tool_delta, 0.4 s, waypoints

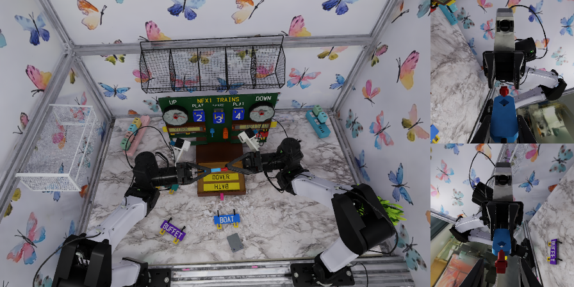R 33 672 376, -99 -4 -14, -9 91 41, 39. L -42 674 358, 99 4 14, 9 -91 -40, 26. Camera 945, -2 82 57, 100 2 0

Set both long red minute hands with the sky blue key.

R495501482500499503501 L500500500500500500488
